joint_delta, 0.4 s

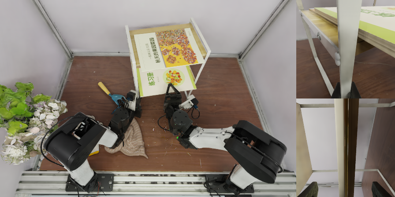R joints 50 105 41 65 45 89, 376 -43 168, 100 9 -2, -1 -2 -100, 74. L joints -32 106 25 71 -9 -2, 377 102 94, 91 -39 -17, -39 -92 1, 11. Camera 9 58 769, 47 0 -88, 1 -100 1

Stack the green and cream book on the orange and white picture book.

R498496499496488500426 L500500500500500500494
